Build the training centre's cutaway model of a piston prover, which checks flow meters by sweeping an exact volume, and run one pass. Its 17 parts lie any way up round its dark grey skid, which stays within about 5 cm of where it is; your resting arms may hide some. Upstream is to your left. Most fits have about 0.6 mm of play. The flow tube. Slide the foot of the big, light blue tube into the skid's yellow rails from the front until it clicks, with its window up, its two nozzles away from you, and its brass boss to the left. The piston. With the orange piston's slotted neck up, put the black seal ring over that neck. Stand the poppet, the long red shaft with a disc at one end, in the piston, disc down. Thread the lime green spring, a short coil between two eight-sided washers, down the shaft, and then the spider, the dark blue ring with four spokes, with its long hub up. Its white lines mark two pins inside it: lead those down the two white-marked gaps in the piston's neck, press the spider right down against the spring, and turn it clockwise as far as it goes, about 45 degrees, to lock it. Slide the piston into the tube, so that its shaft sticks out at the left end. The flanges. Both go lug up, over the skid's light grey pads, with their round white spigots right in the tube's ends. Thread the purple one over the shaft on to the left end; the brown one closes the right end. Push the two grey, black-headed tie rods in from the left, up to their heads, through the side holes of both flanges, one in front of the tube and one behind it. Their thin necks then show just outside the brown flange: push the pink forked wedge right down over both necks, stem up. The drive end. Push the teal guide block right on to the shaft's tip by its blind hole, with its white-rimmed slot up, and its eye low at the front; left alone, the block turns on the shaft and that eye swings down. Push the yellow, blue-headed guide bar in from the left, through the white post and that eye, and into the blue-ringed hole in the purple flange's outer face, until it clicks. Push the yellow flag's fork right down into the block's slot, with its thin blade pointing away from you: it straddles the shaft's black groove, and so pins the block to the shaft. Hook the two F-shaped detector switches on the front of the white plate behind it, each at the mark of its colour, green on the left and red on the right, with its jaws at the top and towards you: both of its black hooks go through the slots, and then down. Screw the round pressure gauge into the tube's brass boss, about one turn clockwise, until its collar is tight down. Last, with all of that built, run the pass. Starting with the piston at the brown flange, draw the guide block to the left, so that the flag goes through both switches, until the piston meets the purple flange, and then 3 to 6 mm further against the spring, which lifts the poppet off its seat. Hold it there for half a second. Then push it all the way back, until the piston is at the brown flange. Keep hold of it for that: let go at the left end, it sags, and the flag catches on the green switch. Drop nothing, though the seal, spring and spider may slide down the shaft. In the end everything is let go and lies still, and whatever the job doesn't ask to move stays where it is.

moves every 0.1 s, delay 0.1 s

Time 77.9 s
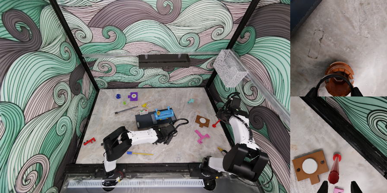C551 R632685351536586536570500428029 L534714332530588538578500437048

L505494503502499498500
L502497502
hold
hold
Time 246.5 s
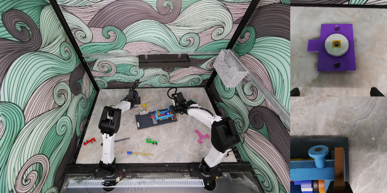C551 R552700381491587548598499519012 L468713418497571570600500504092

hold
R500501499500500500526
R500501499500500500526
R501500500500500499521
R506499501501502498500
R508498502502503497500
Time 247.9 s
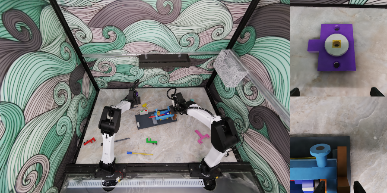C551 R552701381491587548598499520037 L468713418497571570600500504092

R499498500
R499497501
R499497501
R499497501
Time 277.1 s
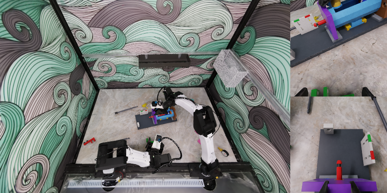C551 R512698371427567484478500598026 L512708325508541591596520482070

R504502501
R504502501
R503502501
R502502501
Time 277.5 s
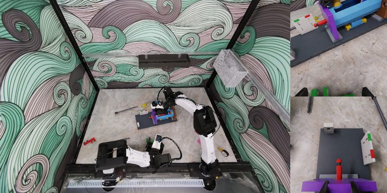C551 R513698371427567484479500598026 L512708325508541591596520482070

hold
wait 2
R500501501500500499526
R500501501500500499526
R500501501500500499523
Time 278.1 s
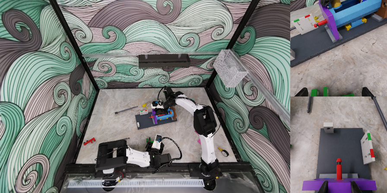C551 R513698371427567484479500598039 L512708325508541591596520482070

hold
R498501499
R498501499
R498502500
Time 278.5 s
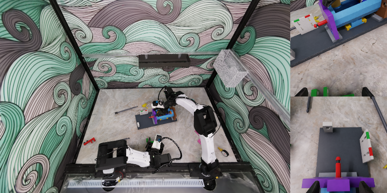C551 R514698372427567485479500598051 L512708325508541591596520482070

R499502500
R500503500
R500504500
R500503500
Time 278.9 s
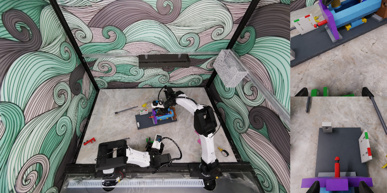C551 R514697372427567485480500598051 L512708325508541591596520482070

R500503500
R500503500
R499503500
R499503500
R500503500
R499503500
R499503500
R500502500
R500502500
hold
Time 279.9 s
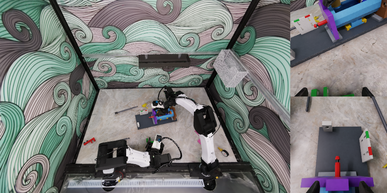C551 R514698372428567485479500598051 L512708325508541591596520482070

hold
hold
R503489500 L491497503499502500466
R507479501 L483493506498503501466
R511470501 L475491508497505501482
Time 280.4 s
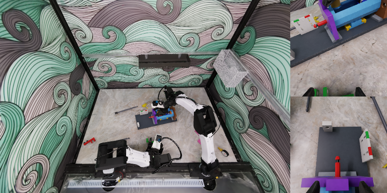C551 R514697372428567485479500598051 L511708325509541591596520481046

R513466499 L475488509496506500500
R512469490498506501518 L477490510495508500500
R508471481498512502518 L479493509494510501500
R503475472498519504510 L480495510494511502500
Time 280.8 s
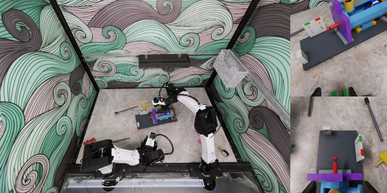C551 R516690372427567486481500598064 L502704328511542590596520479036

R499472474502524507500 L482495509494512502500
R494474480505527509500 L482495510494513502500
R492479486505528509500 L482494511494514502500
R492484493505527509500 L478493514493515502500
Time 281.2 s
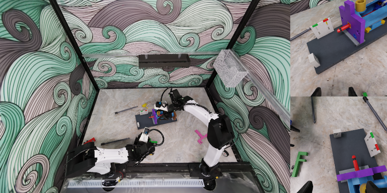C551 R517687359425566498500503600069 L493701333515546587594520473036

R493487497505526509500 L477493516493517503500
R495488499505524509500 L477495516492519504500
R496489499505523509500 L479499515491522505500
R497489499505522509500 L481502514490525506500
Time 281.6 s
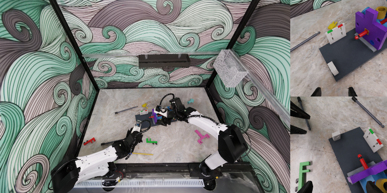C551 R516688353424564514521503598069 L481695342519549585593518468036

R497490497506522509500 L483501514491526505500
R498488501506518508500 L497498506493525502500
R499490501506518508500 L501491509495526500500
R499491501506519509500 L500490514495526499500
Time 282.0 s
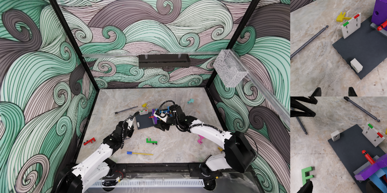C551 R515690348426562527536503593069 L469697349524559577588520458036

R500496495505520509500 L489490522495524499500
R499492498505517508500 L497490514497522498500
R500491500506518509500 L499490512498524497500
R500493500506520510500 L496491515498524497500
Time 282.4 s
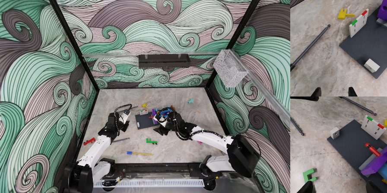C551 R514694344429561536548503588069 L461696357531565569583518446036

R501499494506521510500 L487492522497523497500
R501495499506518510500 L494492515499520497500
R502494502506519511500 L496493513499521497500
R501494502507520512500 L493496514498522497500
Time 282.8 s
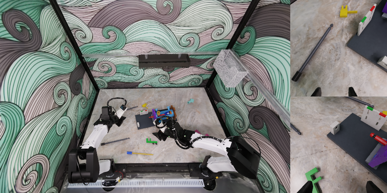C551 R513699338434560545558503581069 L454696365538569561575515436036

R501500497506522512500 L484497521497521497500
R501497499505518511500 L489498513498517496500
R502501502505520511500 L491500509498518496500
R503506501505521511500 L489502509497519495500
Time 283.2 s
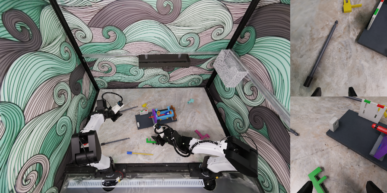C551 R512704334438556555568503573069 L446698373544573552566513426036

R503514496505523511500 L480504517496519495500
R504507498504519511500 L487503509497516495500
R505493507505516511500 L490506503496516494500
R504481513505512512500 L489507502496516494500
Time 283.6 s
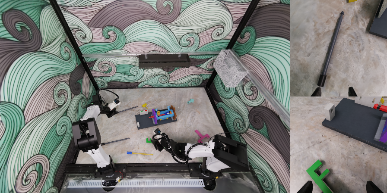C551 R512712329446556562576502565069 L438701380547577542557510418036

R503481512505509510500 L482509508496516494500
R503485509504506508500 L486508504496513493500
R503487508503505507500 L492507498497512493500
R503489506503504506500 L497505494497511492500
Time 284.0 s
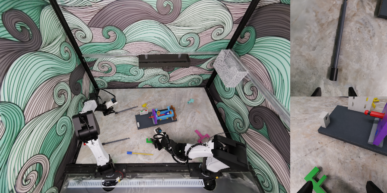C551 R512710331447552567580505560069 L429706386550580534547507412036

R503492504502503504500 L496504496498509492500
R501493502501502503500 L496505496498507492500
R500496501 L498503495498506492500
L500501496498505492500
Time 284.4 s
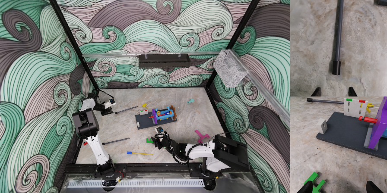C551 R513708333447548570582507557069 L425710386552581528541505409036

L501499497499504492500
L501500496499504492500
L501500495498503492500
L500501496498503492500
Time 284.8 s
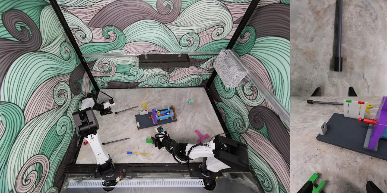C551 R513707333447547570582508557069 L423712387552581525538504407036

L502499496499502492500
L504498495499502492500
L506496494499501492500
L507495495499501492500
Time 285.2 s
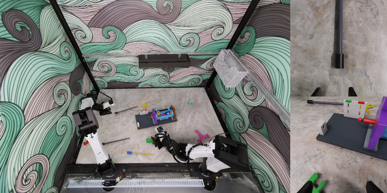C551 R513707333447547570582508557069 L421713387553581523536503407036

L507495495499500492500
L507495496499500492500
L506496497500500493500
L506496498500500494500
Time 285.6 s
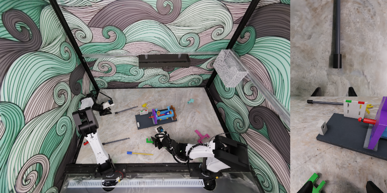C551 R513707333447548570582508557069 L422713386555581522536501407036

L505497499501500496500
L504498500
L502499500
hold
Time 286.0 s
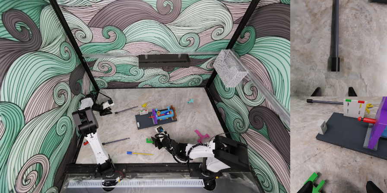C551 R513708333447548570582507557069 L423712386558578523536500407036

hold
hold
L507510502500501500500
L512518505
L515521508500502500500
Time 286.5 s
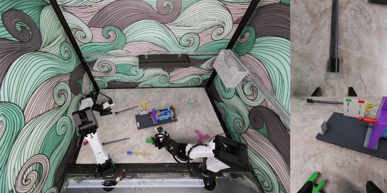C551 R513708333447548570582507557069 L423713386559578523536500407036

L515522510
L514520510
L511517508
L508513507
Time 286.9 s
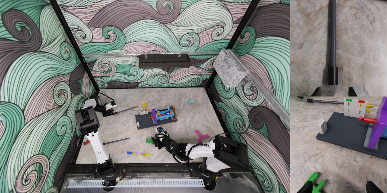C551 R513708333447548570582507557069 L427718387559578521534500406036

L508512507
L508511507
L508511506
L508512505
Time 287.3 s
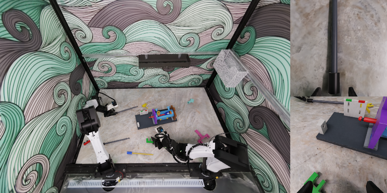C551 R513708333447548570582507557069 L429721388559578522534501406036

L508511504
L506509504
L505506504
L503505503
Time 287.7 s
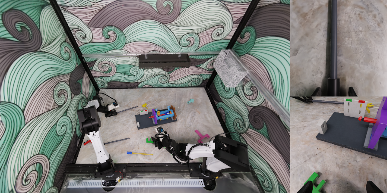C551 R513708333447548570582507557069 L430723389559578522534500406036

L503504503
L504504502
L503504502
L503504502
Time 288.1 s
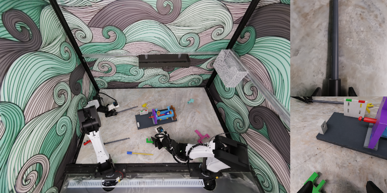C551 R513708333447548570582507557069 L430723389559578522534501406036

L502503501
hold
hold
hold
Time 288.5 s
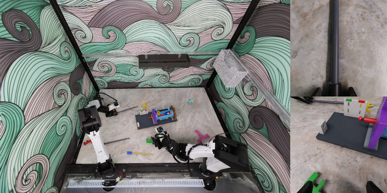C551 R513708333447548570582507557069 L431724390559578522535500406036

hold
L500500500500501500464
L500500500500501500464
L500500500500501500486
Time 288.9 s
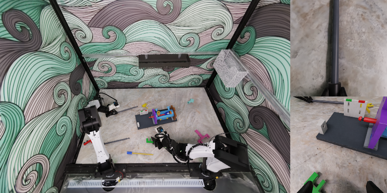C551 R513708333447548570582507557069 L431724390559578522535500406015

L500500500500501501486
L500500500500501500486
hold
hold
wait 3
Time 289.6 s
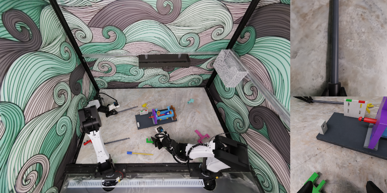C551 R513708333447548570582507557069 L431724390559578522534500406015

L500485499
L501470499
L511454500501500501490
L521441502504501502490
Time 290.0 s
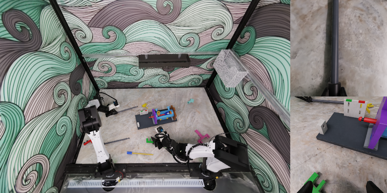C551 R513708333447548570582507557069 L432722389560578520534498406015

L531430499507501502490
L535423498509501503490
L533423492511500503490
L532429485510500503490
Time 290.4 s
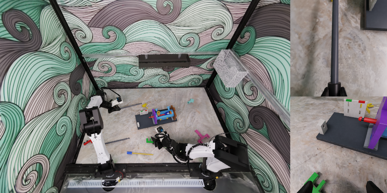C551 R513708333447548570582507557069 L442706389560577521529504404015

L526446474510500503490
L521461467511500503490
L514473468511500503490
L509491476514500504490
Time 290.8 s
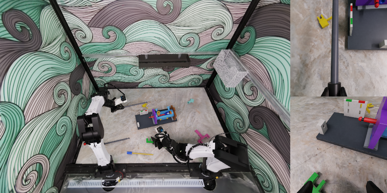C551 R513708333447548570582507557069 L453691380560576524525511404015

L504507483517501504490
L503518485516501505490
L502522495517501505490
L501517505518501505490
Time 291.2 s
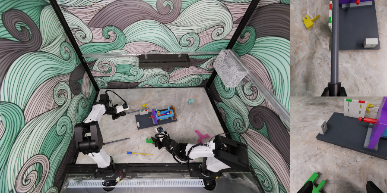C551 R513708333447548570582507557069 L456697369560576526523515404015

L500513511518501504490
L499507513517500504490
L498504514516500504490
L498502513514499504490
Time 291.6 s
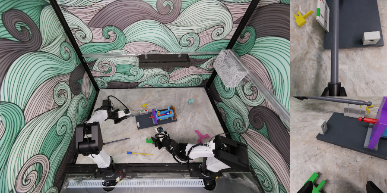C551 R513708333447548570582507557069 L458706367560574530520522405015

L498501512512499503490
L498500511510499503490
L497501510509499503490
L498502509508499503490
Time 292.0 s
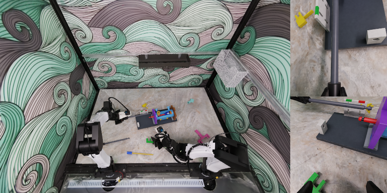C551 R513708333447548570582507557069 L459708368560573533519527406015

L498505508507499503490
L498506507506499503490
L497503507506498503490
L496500507505498503490
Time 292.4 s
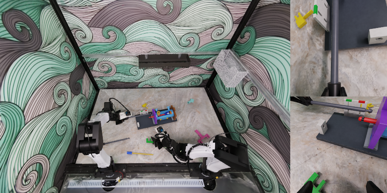C551 R513708333447548570582507557069 L459710369560573535518529406015

L496498507505498502490
L496497507505498502490
L496497506505498502490
L496497506505498502490
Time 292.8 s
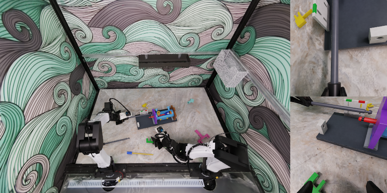C551 R513708333447548570582507557069 L459711369559572535518530407015

L496497505504498502490
L497496504503498502490
L498496503
L499496502
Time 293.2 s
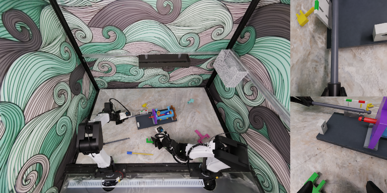C551 R513708333447548570582507557069 L458711370558573538519533407015

L499496500
L500496500
L500497500
hold
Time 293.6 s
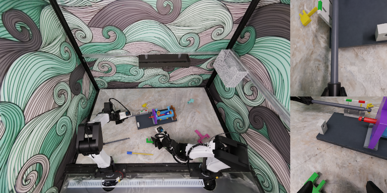C551 R513708333447548570582507557069 L458710370557572539519535408015

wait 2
L503502499500501499490
L506503499
L507504499
L508503500
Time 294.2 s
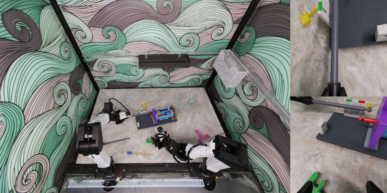C551 R513708333447548570582507557069 L459710370557572539519535408015

L508503502
L507502503
L506503503500499499490
L504503502
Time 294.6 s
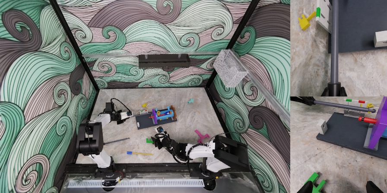C551 R513708333447548570582507557069 L461710370558572539519535408015

L502504502
L501504501
L501504501
L501504501
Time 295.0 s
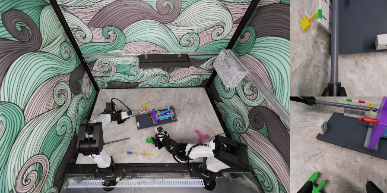C551 R513708333447548570582507557069 L461710371558571540520535408015

L501504501
L501504500
L500504500
L500504499
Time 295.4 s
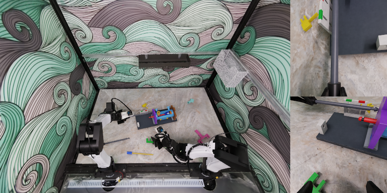C551 R513708333447548570582507557069 L462710371558571540520535409015

L500504499
L500503499
hold
hold
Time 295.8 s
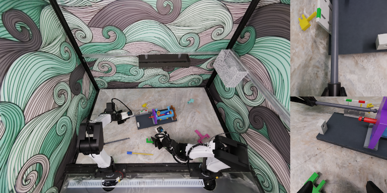C551 R513708333447548570582507557069 L462711371558571539520534408015

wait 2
L502500500
L505500500
L506500500
L505500501
L506499502
